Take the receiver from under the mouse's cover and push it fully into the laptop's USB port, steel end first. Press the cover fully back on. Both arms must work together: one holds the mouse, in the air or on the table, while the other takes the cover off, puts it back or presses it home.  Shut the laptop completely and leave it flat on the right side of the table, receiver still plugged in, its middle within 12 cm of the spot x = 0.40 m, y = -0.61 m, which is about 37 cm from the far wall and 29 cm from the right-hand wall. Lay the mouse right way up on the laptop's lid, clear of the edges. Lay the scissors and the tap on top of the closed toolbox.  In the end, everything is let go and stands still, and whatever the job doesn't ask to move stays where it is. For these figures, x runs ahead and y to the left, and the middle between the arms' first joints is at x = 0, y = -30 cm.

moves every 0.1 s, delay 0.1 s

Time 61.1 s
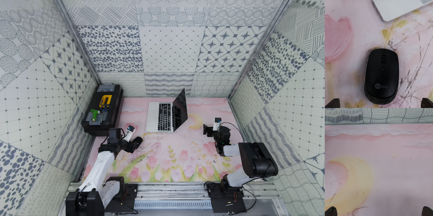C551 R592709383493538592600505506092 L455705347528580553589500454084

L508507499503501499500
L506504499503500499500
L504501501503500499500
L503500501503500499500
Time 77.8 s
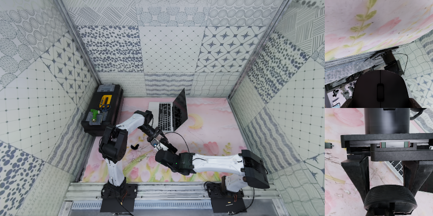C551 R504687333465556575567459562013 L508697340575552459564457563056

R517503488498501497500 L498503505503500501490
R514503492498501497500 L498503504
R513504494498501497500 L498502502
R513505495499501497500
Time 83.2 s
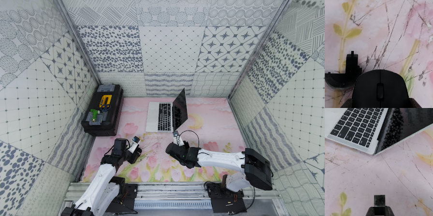C551 R531700345495563578594478524013 L463714332534581547583497445056

L501494511507500499490
L501494509506500499490
L501495507504500499490
L501497504
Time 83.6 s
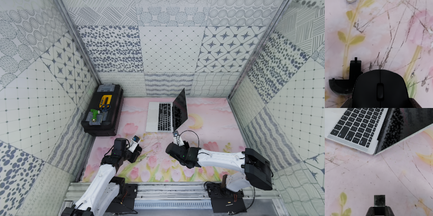C551 R531700345495563578594478524013 L463713335535579551583499445056

L500499502
hold
hold
hold
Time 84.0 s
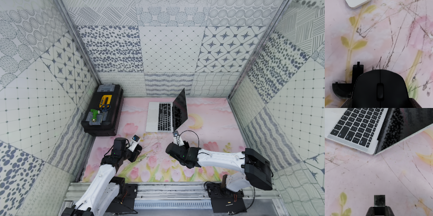C551 R531700345495563578594478524013 L463712336535578553583500445056

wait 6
L498502511
L496503524500500500490
L495502536
L497494543505500499490
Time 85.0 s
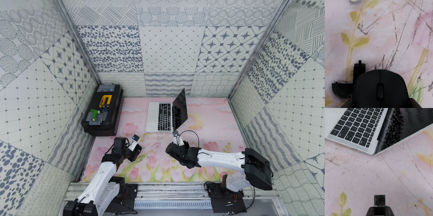C551 R531700345495563578594478524013 L462716337534580549584497446056

L500484540510501499490
L501480539512501499490
L500485534510501499490
L499489529507501499490
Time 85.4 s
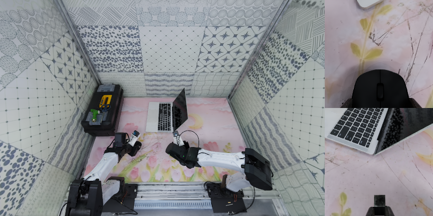C551 R531700345495563578594478524013 L461717346534580549584498446056

L499491525506501499490
L500491523506501499490
L501491521506501499490
L501493518505500499490
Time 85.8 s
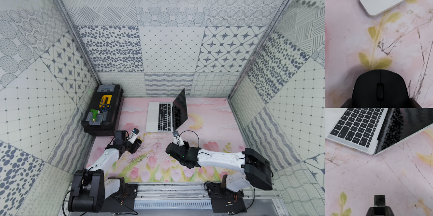C551 R531700345495563578594478524013 L460718350535579550584498445056

L501495515505500499490
L501494514505500500490
L501496512504500500490
L501499509504500500490
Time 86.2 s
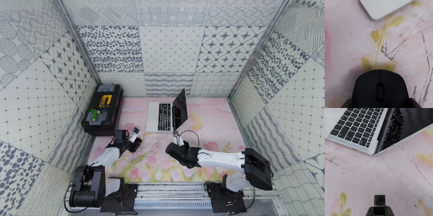C551 R531700345495563578594478524013 L460719352535578551584498445056

L501500508503500500490
L501500506
L500500504
L500500503
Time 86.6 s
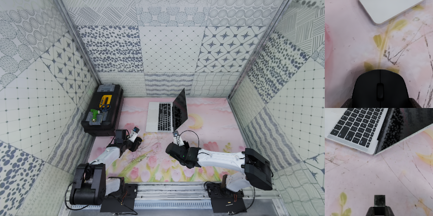C551 R531700345495563578594478524013 L460719354535577553584500445056

L500500502
hold
hold
L501501501
L501502500
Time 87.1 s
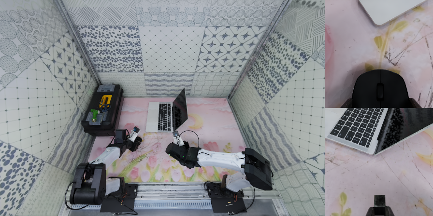C551 R531700345495563578594478524013 L460719354535577553584500445056

L501503499
L501503499
L501503500
L501504500
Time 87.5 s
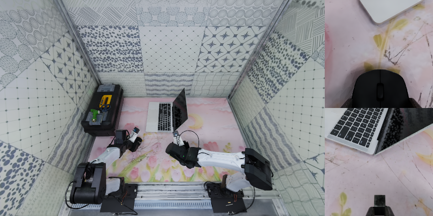C551 R531700345495563578594478524013 L460720354535577553584500445056

L501505501
L501505500
L501506500
L501508498
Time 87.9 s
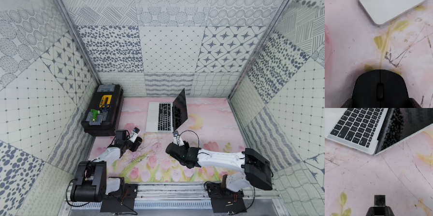C551 R531700345495563578594478524013 L460720355535576555584501445056

L500509496
L500509494496500500490
L500510492495500500490
L499510491495499501490
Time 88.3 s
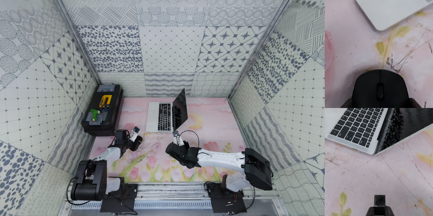C551 R531700345495563578594478524013 L461720356536574557583502445056

L498510491495499501490
L498510491495499502490
L498510491495499501490
L498510491495499501490
L498510491495499501490
L498510491495499501490
L498510491495499502490
L498510491495499502490
L498509491495499501490
L499505494495499501490
L499500496495500501490
L500493498495500501490
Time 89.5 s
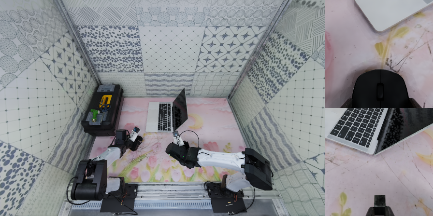C551 R531700345495563578594478524013 L461720356537574556583501445056

L500487500496500502490
L500479500
L501467502
L503466493505500500490
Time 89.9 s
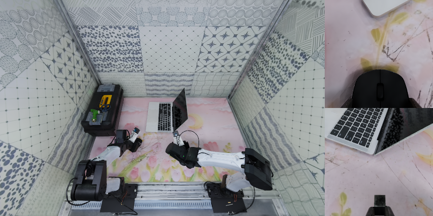C551 R531700345495563578594478524013 L460721352535580549584497446056

L506469484506500500490
L507476477506500500490
L506486474503500500490
L504491477
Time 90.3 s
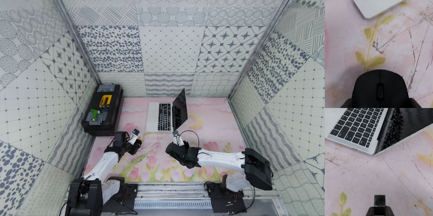C551 R531700345495563578594478524013 L461715346534578552583500445056

L503490489
L503489493503499499490
L504488495504499499490
L504487495505500499490
